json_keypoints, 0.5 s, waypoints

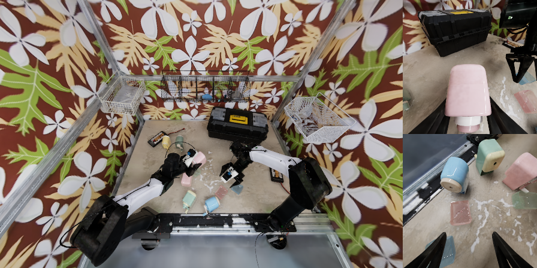R 192 -78 84, -39 52 -76, 77 63 4, 77. L 288 88 128, 57 -70 -43, -77 -64 3, 54. Camera -44 63 795, 63 0 -78, 0 -100 0
{"right": {"points": [238.7, -140.2, 174.9, 154.7, -108.3, 81.8, 229.8, -47.1, 85.4]}, "left": {"points": [219.8, 172.2, 179.5, 259.8, 64.3, 129.3, 316.3, 111.6, 126.8]}}

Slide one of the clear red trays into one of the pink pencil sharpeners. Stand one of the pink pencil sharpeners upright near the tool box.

{"right": {"points": [241.4, -139.8, 177.1, 154.2, -125.3, 82.6, 220.4, -54.3, 82.2]}, "left": {"points": [283.6, 167.1, 156.2, 370.9, 96.5, 110.8, 387.5, 124.5, 110.7]}}
